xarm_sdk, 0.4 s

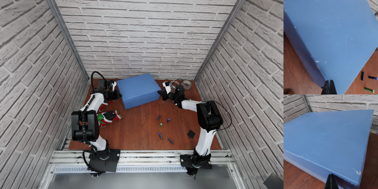R 481 -54 135, 51 80 -31, 78 -58 -23, 0. L 394 258 161, 54 -52 -67, -9 -82 56, 0. Camera -135 83 886, 61 1 -79, 7 -100 4
right.set_servo_cartesian([481.3, -53.9, 135.5, -143.2, -67.1, 18.5])
right.set_gripper_position(0)
left.set_servo_cartesian([393.8, 257.8, 161.1, 139.9, -29.1, 16.0])
left.set_gripper_position(0)

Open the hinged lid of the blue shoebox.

right.set_servo_cartesian([490.1, -60.9, 161.0, -145.6, -70.3, 19.3])
left.set_servo_cartesian([395.6, 258.2, 168.7, 138.3, -30.3, 16.8])
